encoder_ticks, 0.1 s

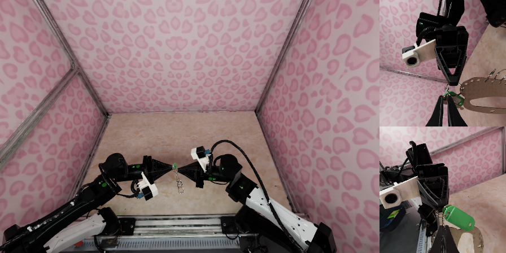R joints 42 46 33 11 -41 19, 145 -29 297, 12 99 -3, 93 -13 -35, 1. L joints -42 49 36 12 40 75, 151 20 309, 13 -99 -2, -28 -1 -96, 7. Camera -118 -65 885, 64 0 -77, -1 -100 -1
2525,2574,2424,2175,1584,2268,1,1568,2605,2452,2181,2505,2905,7

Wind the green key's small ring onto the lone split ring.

2548,2589,2384,2234,1722,2152,0,1546,2623,2420,2221,2367,3022,10
